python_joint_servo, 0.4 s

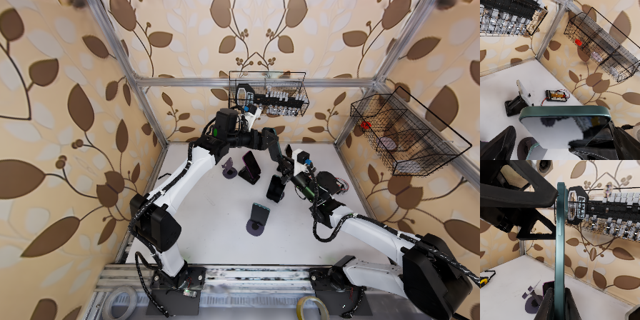R joints 28 75 37 46 -6 -2, 359 -86 306, 81 57 15, 57 -82 3, 8. L joints -29 103 104 -23 38 -21, 404 -33 368, 35 -89 -28, -71 -45 54, 92. Camera -58 64 798, 64 1 -77, 1 -100 0
right.servo_j([0.495, 1.315, 0.654, 0.798, -0.099, -0.029])
right.gripper.move(0.008)
left.servo_j([-0.509, 1.801, 1.809, -0.393, 0.668, -0.367])
left.gripper.move(0.092)

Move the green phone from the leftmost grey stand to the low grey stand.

right.gripper.move(0.000)
left.servo_j([-0.539, 1.855, 1.860, -0.365, 0.625, -0.399])
left.gripper.move(0.093)
